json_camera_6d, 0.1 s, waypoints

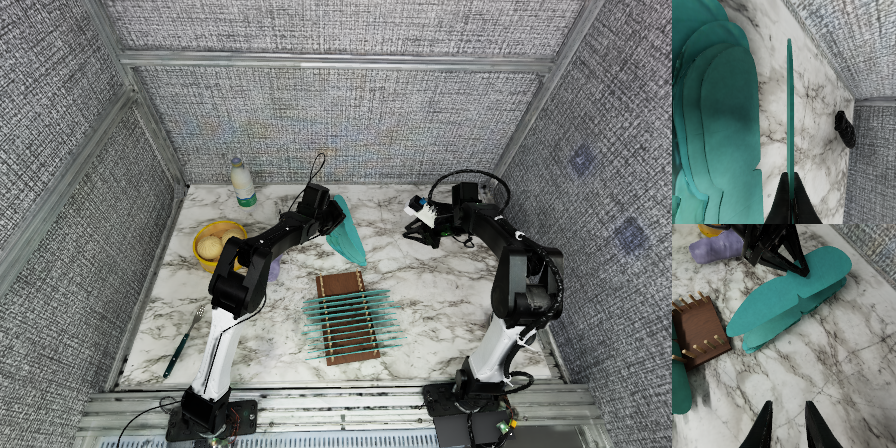R 211 23 947, -74 15 65, 37 -72 58, 24. L 20 -25 1045, 56 -9 83, 63 -61 -49, 2. Camera 896, 3 -61 -79
{"right": {"position": [0.211, 0.023, 0.947], "rotation": [-0.560, -0.673, -0.483, 0.369, -0.724, 0.583], "gripper": 0.024}, "left": {"position": [0.020, -0.025, 1.045], "rotation": [-0.547, -0.788, 0.283, 0.626, -0.609, -0.487], "gripper": 0.002}}

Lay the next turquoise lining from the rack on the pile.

{"right": {"position": [0.211, 0.023, 0.947], "rotation": [-0.559, -0.672, -0.486, 0.370, -0.727, 0.579], "gripper": 0.025}, "left": {"position": [0.017, -0.014, 1.071], "rotation": [-0.593, -0.766, 0.250, 0.604, -0.628, -0.491], "gripper": 0.000}}
